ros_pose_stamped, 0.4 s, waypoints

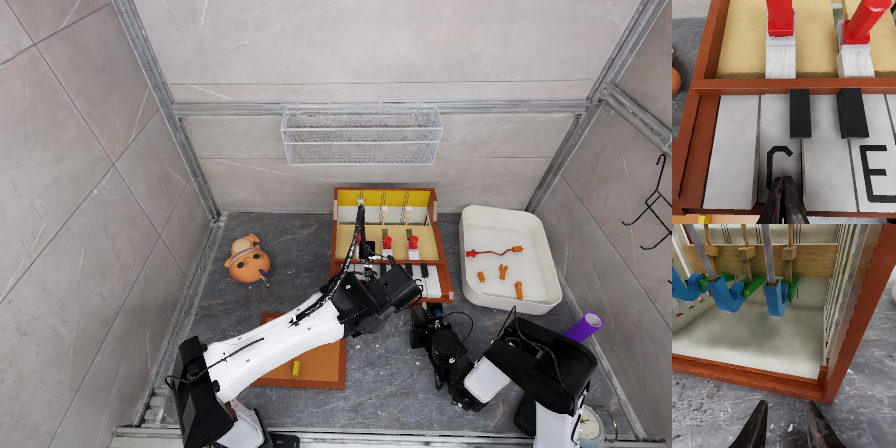R 342 -79 53, 94 25 -24, 26 -97 -2, 29. L 282 79 243, 69 5 -72, 4 -100 -3, 3. Camera -102 92 877, 67 7 -73, 8 -100 -2
right_pose: {position: {x: 0.3418, y: -0.0791, z: 0.0531}, orientation: {x: -0.781, y: -0.095, z: -0.611, w: 0.088}}
right_gripper: {position: 0.0293}
left_pose: {position: {x: 0.2819, y: 0.0787, z: 0.2432}, orientation: {x: -0.928, y: -0.015, z: -0.372, w: 0.022}}
left_gripper: {position: 0.0028}

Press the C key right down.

right_pose: {position: {x: 0.3351, y: -0.1263, z: 0.0830}, orientation: {x: -0.758, y: -0.170, z: -0.605, w: 0.177}}
right_gripper: {position: 0.0298}
left_pose: {position: {x: 0.2771, y: 0.0805, z: 0.2296}, orientation: {x: -0.936, y: -0.007, z: -0.351, w: 0.028}}
left_gripper: {position: 0.0036}
